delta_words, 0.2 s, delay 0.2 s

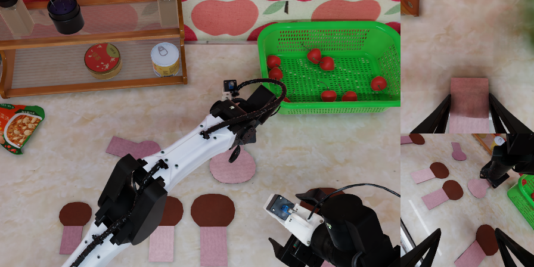R 164 696 193, -42 73 54, 56 -26 78, 93. L 71 834 464, -4 86 50, 100 0 8, 63. Camera 848, 0 88 48, 100 0 0

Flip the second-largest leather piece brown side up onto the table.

R left 97 up 65 away 19 tipaway 39 ccw 28 tipleft 4 open 1 L left 20 up 85 near 44 tipnear 6 ccw 3 tipright 15 close 10
